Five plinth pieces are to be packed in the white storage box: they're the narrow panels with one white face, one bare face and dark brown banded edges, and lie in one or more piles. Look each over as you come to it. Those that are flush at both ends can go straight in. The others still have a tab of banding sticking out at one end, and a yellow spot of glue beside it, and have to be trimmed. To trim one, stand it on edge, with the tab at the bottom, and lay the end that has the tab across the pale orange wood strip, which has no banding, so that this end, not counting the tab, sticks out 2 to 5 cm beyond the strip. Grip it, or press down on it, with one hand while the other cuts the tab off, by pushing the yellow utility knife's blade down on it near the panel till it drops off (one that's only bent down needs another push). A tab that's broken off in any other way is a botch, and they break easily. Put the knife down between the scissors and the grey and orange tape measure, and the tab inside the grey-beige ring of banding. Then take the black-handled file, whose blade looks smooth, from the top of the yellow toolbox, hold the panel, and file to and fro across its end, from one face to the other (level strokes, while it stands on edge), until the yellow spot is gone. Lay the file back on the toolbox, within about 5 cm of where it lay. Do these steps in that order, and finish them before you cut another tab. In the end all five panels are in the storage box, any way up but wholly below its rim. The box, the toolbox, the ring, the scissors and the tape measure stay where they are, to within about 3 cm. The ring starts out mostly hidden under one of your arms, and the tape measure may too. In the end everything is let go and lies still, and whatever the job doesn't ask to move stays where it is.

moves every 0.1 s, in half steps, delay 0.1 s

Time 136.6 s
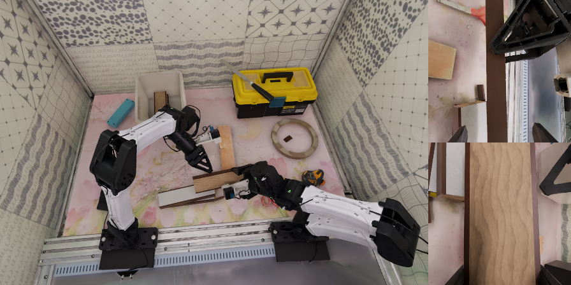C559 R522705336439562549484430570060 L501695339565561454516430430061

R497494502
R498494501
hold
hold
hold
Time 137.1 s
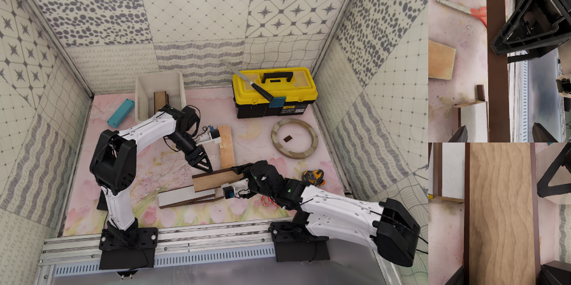C559 R521704336439561550485429569060 L501695339565561454516430430061

hold
hold
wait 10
L506506495
L511512491
L523524484
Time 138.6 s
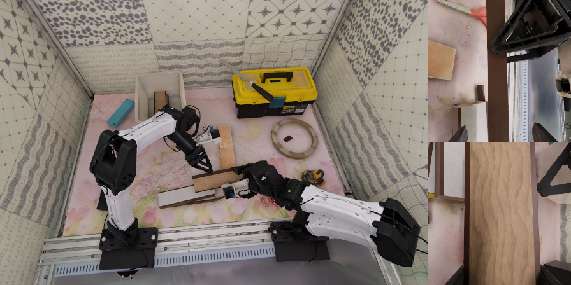C559 R521704336439562549485430569060 L501695339565561454515430430061

L530532479
L526526485
L525520490
L523518494
L522518493
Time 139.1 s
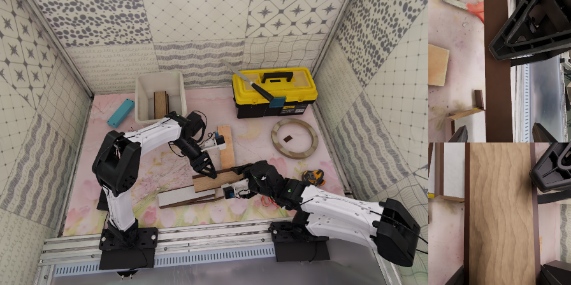C559 R521704336439562549485430569060 L505700335563561453515430430061

L518512494
L516508498
L515508496
L515510493
L514510492
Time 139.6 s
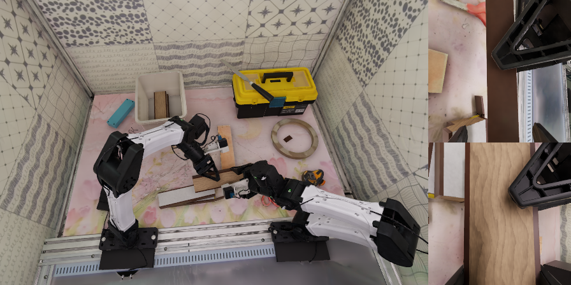C559 R521704336439562549485430569060 L508703334564561453516430430061

L514508495
L514508495
L510506497
L508504497
L504500499
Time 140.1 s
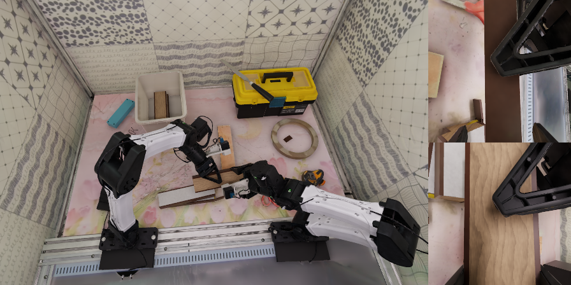C559 R521704336439562549485430569060 L509704333564561453516430430061

hold
hold
hold
hold
hold
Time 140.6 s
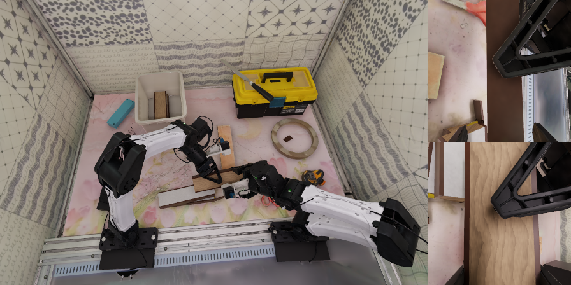C559 R521704336439562549485430569060 L509705333564561453516430431061

hold
L500496500
L500496500
L500496500
L500494500
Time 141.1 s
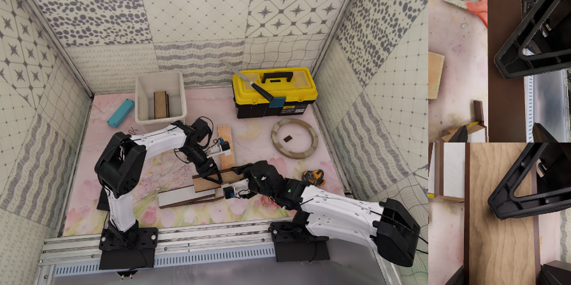C559 R521704336439562549485430569060 L509705333564561453516430431061

L500494500
L500494500
L500496500
hold
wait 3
L500500500500500497460
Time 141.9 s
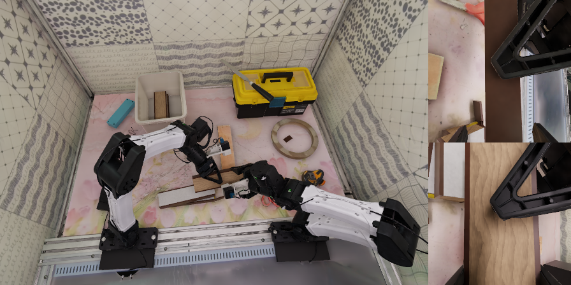C559 R521704336439562549485430569060 L509704333564561454516430430061

L500500500500500497460
L500500500502500499460
L501500502502500499478
L500500503502500499479
L501500504500500500479
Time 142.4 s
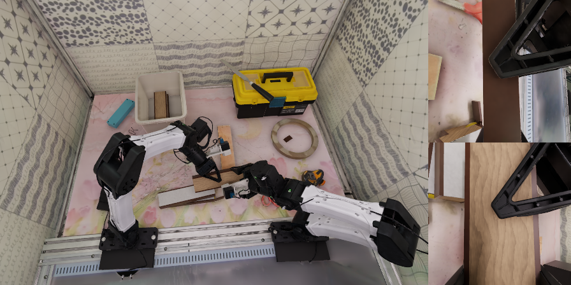C559 R521704336439562549485430569060 L509704332565560453516430431022

L501500502500500500479
R498502501500500500529
R500502500500500500529
R500502500500500500525
R505512496
R508518494495500494500
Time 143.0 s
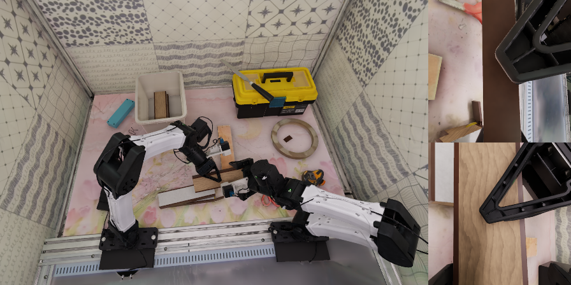C559 R520702337437559551487428568087 L509704332565560453516430431022

R508520494495500494500
R515510486495500494500
R521500478495500494500
R543482477492502496500
R561466478490506497500
R552474482490506497500
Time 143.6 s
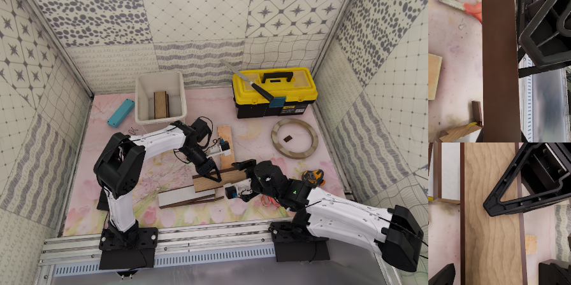C559 R524698334436558551489428569087 L509704332565560453516430431022

R562486492483508498500
R572498497475512497500
R578500503473514498500
R574500501474510502500 L499500506
R571510500472508504500 L499500508503498500490
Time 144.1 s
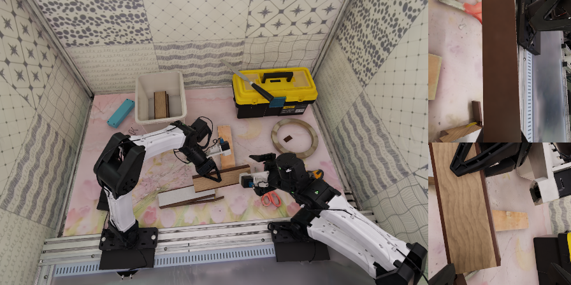C559 R539690339442558556505433574087 L509704332565560453515430431022

R564518498472506504500 L500502510
R554526498473504508500 L497500525507500502490
R546534504476502511500 L494498545512500503490
R546542510474502512500 L493496559515500503490
R543546510475504514500 L487506571521498504490
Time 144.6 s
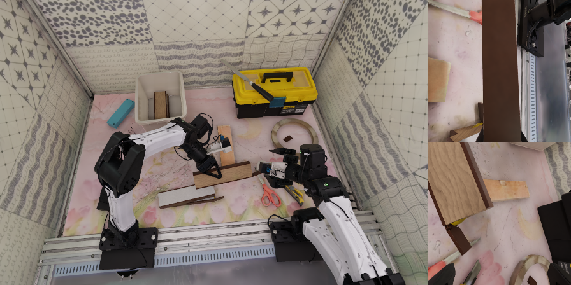C559 R556694345449564558522445580087 L510702339565563458516434426022

R538550506478504517500 L483514576523500507490
R532546503482504516500 L482518575523500507490
R531556491481510518464 L483530576529500505490
R529562482479514519464 L485542578534498504490
R518550478482512516481 L490540561529498505490
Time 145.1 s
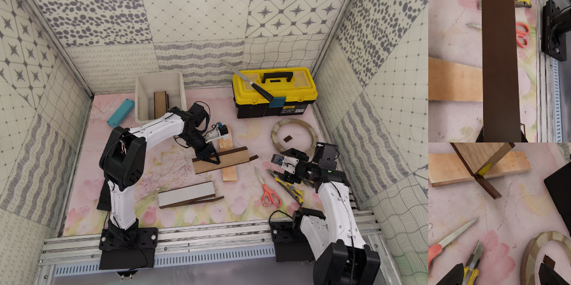C559 R567703348452567556538458583052 L508705353564570469519447418022

R515550473481514518500 L493534572535498503490
R515550471482518519500 L492528577540500502490
R511546471484516518500 L493520566534500501490
R508546471479518522500 L494520568537498502490
R503540475479520522500 L495518565537498502490
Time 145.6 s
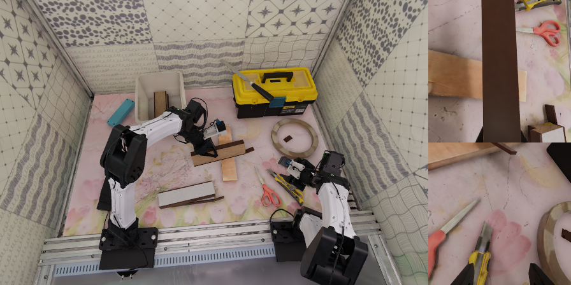C559 R572711345455569556551469580052 L506709363563576483521462410022

R503538475479518522500 L497516558534498501490
R500536474479520522500 L493516553534498501490
R499532476480520520500 L493518546533498500490
R496530475480518520500 L491516540531498501490
R493526478482514519500 L493508536528498501490
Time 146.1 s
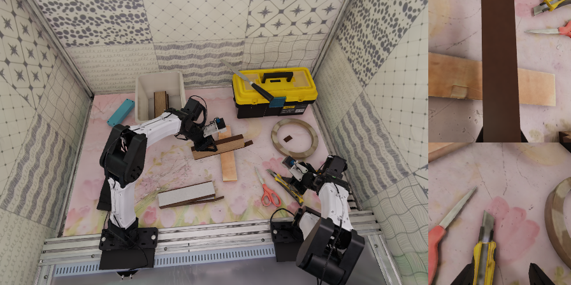C559 R576716344458571556565480573052 L505712370563578496521478405022

R494524479482514519500 L497498538530498499490
R493526478481516518500 L497494538532498498490
R493526478479518519500 L497492538534496499490
R491524479482514516500 L496488534532496498490
R494522479484514515500 L497478532530496497490
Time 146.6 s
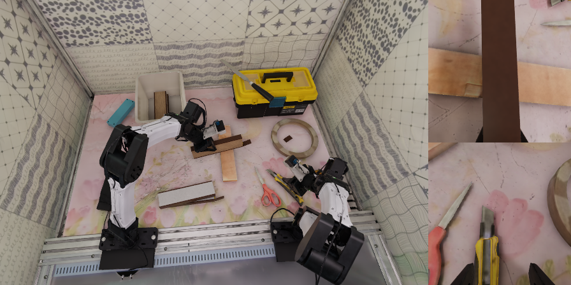C559 R577718343458572556573490568052 L504716373561579504522488403022

R493524478483512514500 L500472533530498497490
R491522479486508511500 L502470529526498495490
R490520480487504510500 L501472524522498496490
R490518480489502509500 L502474519518498496490
R490518480491502507500 L501476517518498496490
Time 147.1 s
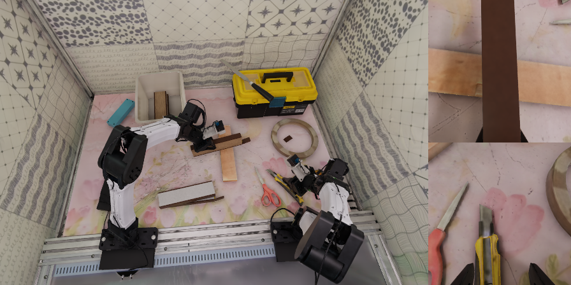C559 R577719343459572556576494564052 L504716375561579509522494403022

R490516480491500507500 L502476516515500496490
R488516481492500506500 L501474514515500496490
R489512483492500506500 L503476513515500496490
R489508486494498505500 L501482512510498497490
R493504491 L501494507
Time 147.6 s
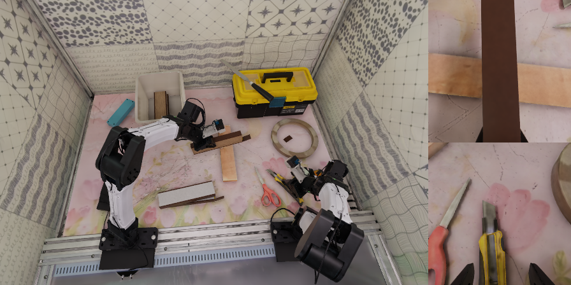C559 R577720341458573554577498564052 L504712376563577514523500403022

R495502494 L500504503
R498500497 L500506500
L499506498
L499506498
L500506497
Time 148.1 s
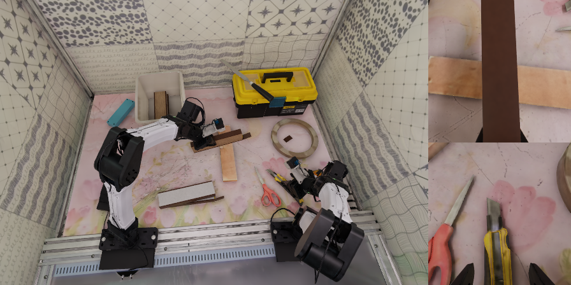C559 R576721340457574552577500564052 L504712377563576516523501403022

L500506497
L500506497
L499506498
L499506498
L499506498
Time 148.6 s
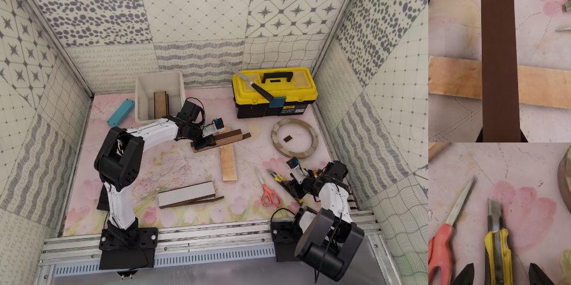C559 R576721340456573552577500564052 L504712377563576516523501403022

L500506497
L500506497
L500506497
L499504498
L499504498
hold
R498504501
R497510502
R494516502
R496516501
R496518501
R495518504
R495522504
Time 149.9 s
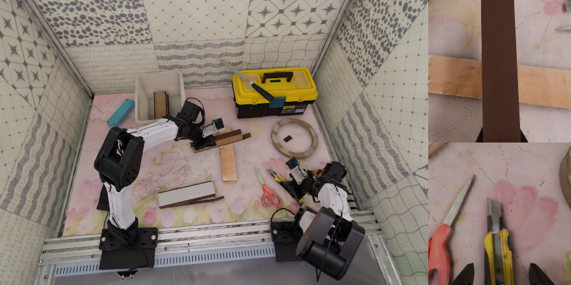C559 R576723340456573553577500564052 L504712377563576516523501403022

R494522505
R496522505
R498520507
R502520506
R502520506
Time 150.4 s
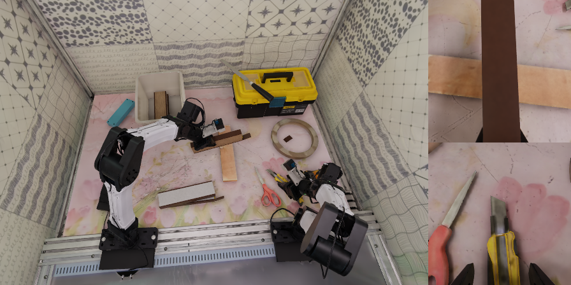C559 R574726341455572552576501565052 L504712377562577515523501403022

R504522505
R501524504
R504520505
R505518504
R507518502
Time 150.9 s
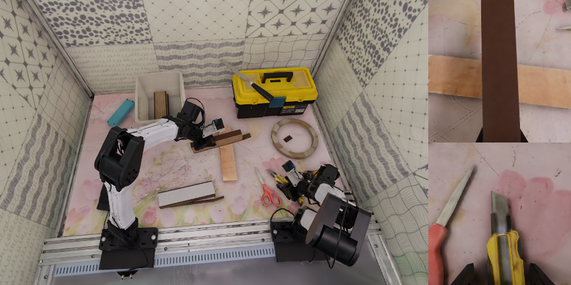C559 R574730341454573552576502565052 L504712377562577515523501403022

R507522499
R506520498
R505522494
R500500500500500500500
R500500500500500500500
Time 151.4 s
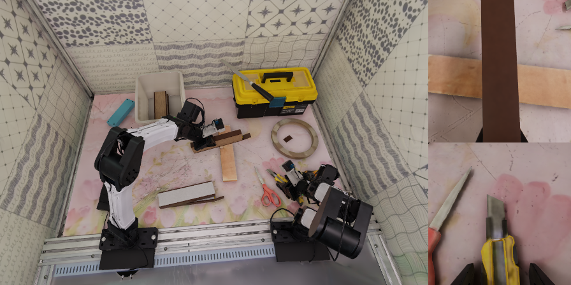C559 R574730342453570554576501565052 L504712377562577515523501403022

hold
hold
hold
R502500499499500498460
R502500499499500498460
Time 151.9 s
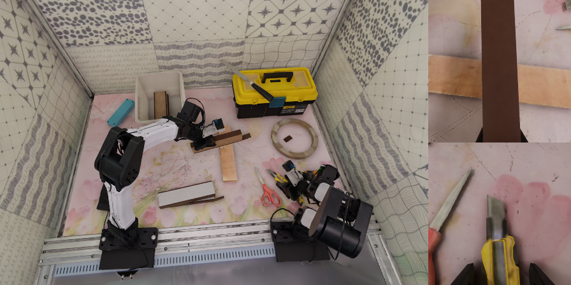C559 R573730342453570554576501565034 L504712377562577515523501403022

R502502499499500498467
R503502500499500498468
R503502500499500498468
hold
R503490500
R502480499498502497490 L501502502
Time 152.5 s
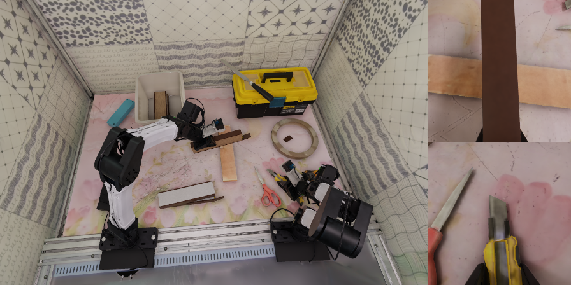C559 R573730342453570553576501566033 L504712377562577515523501403022

R500458500499502493490
R497438502500502490490 L500504500
R487436510501500484490 L500504500
R479444512500500480490 L500504500
R473462521502502473490 L501506502
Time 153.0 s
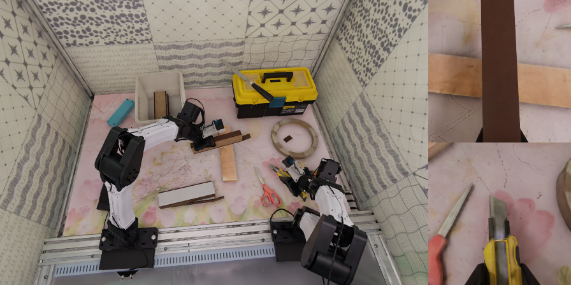C559 R572719344459573555573490568033 L504713376562577515523500403022

R479472532510506467490 L502506503
R487470548518508461490 L504508505
R494464563525512458490 L504508505
R497452578534512456490 L503508508
R496444586541512455490 L503508508
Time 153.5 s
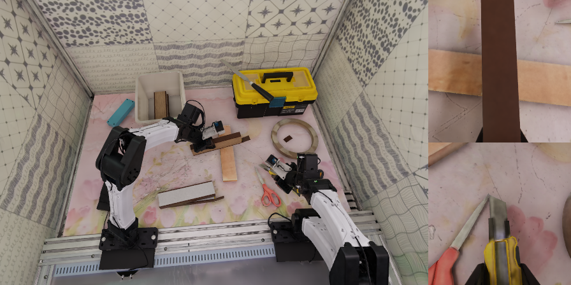C559 R564717346472579554561471574033 L504716376561578514523499403022

R496442586544512456490 L505508509
R494438586547510456490 L506508508
R494434583548508457490 L506508508506502498490
R491432580549506459490 L506506508
R492430577550504461490 L505506509
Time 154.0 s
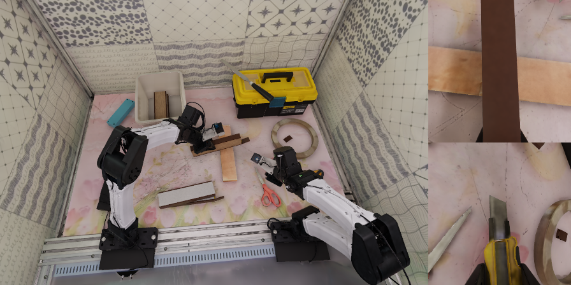C559 R561715354493577564545445571033 L504718376561578513523499403022

R488430573549502459490 L503506510
R489432567549502459490 L503506513
R486430564549500459490 L503504513
R488430560549500459490 L503504513505500496490
R487430558549500459490 L504502515506500498490
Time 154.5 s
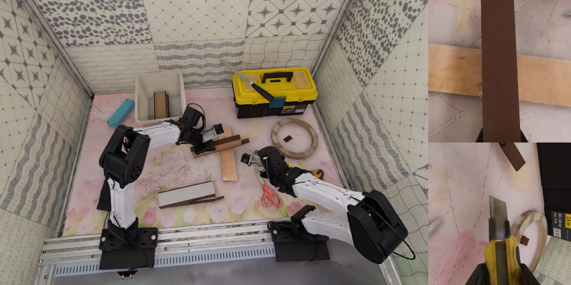C559 R559712361509565576520424562033 L504721376561578513523498403022

R485434555549500459490 L503500513508500497490
R485438552549500459490 L501500512506500498490
R487442548548500460490 L503500510506500498490
R492446545548500460490 L502502509
R491452537545500463490 L501502507
